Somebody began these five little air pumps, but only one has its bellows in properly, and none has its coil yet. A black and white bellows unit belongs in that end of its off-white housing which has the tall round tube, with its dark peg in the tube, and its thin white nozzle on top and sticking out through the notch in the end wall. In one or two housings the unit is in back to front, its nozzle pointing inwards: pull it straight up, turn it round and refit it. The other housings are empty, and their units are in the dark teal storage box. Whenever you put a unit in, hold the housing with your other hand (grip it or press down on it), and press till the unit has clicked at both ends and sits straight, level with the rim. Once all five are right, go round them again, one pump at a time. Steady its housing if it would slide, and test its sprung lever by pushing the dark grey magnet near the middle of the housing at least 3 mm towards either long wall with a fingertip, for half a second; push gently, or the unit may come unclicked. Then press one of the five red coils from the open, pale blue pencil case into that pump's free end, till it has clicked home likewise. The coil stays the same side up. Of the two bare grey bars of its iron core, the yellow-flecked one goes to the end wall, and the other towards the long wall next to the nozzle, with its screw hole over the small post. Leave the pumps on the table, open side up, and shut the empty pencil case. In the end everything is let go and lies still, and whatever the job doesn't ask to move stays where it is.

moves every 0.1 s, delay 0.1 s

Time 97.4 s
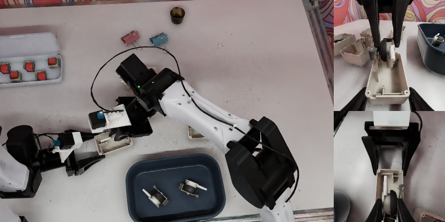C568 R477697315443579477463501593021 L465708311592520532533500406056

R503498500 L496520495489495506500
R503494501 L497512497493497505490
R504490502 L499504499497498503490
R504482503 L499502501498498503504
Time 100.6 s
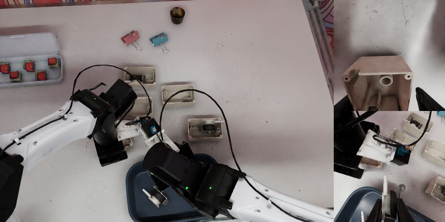C568 R503686300463577552582501558021 L473711312503600499532498405077

L510494508504499495500
L507495505503500496500
L506495504502500497500
L505495502
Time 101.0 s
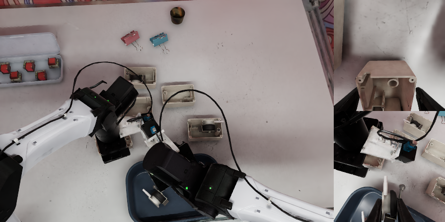C568 R503686300463577552582501558021 L475711313505600501533499406077

L503496501
L502497500
L500498500
hold
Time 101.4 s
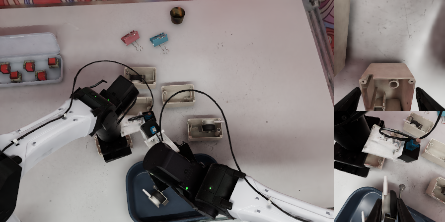C568 R503686300463577552582501558021 L476710314506600502533500406077

hold
hold
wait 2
L499500499500500500471
L499500499500500500471
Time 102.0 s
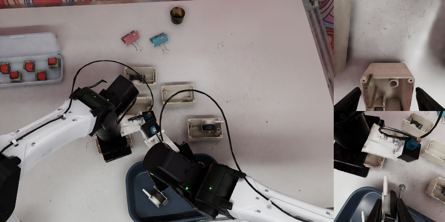C568 R503686300463577552582501558021 L476709314507600502533500406071

L499500499500500500484
L499501499500500500494
L499501499500500500494
L499501499500500500493
L499498499
L499495499500500500504
L499490499
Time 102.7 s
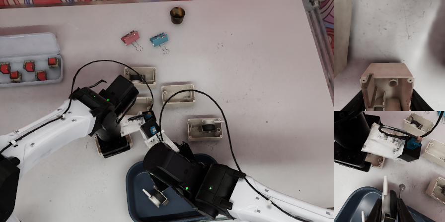C568 R503686299463577552581501558021 L476709314507600503533500406056

L499487499
L500481500499498501490
L500476501499495501490
L498474502499483501504
